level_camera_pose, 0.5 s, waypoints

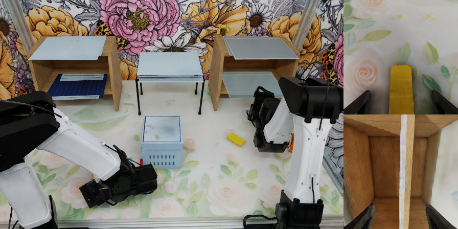R 342 552 734, 15 2 99, 0 100 -2, 71. L -201 651 414, -44 71 54, 78 0 63, 89. Camera 664, 1 66 75, 100 -2 0
R586638433515502599500600498071 L450663353456571554578500563089

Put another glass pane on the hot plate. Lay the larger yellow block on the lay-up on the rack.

R586638433515503599500600497029 L450663353456572554577499564047
